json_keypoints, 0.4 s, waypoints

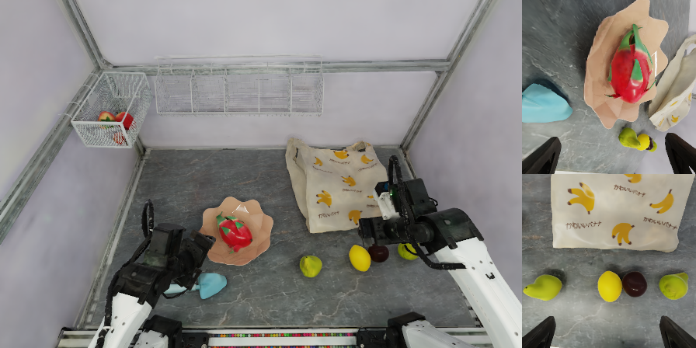R 236 -254 221, 45 6 -89, 13 -99 0, 96. L 198 216 154, 52 -35 -78, 64 -43 63, 96. Camera -112 57 891, 63 0 -78, -1 -100 -1
{"right": {"points": [181.6, -261.7, 328.2, 228.0, -196.9, 221.4, 243.3, -311.9, 221.3]}, "left": {"points": [135.8, 257.9, 247.6, 235.6, 190.6, 190.7, 161.0, 240.8, 117.9]}}

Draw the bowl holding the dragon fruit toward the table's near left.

{"right": {"points": [181.4, -261.5, 328.1, 228.0, -196.5, 221.3, 243.3, -312.3, 221.3]}, "left": {"points": [136.7, 259.5, 253.3, 237.8, 192.4, 197.7, 162.6, 242.4, 123.5]}}
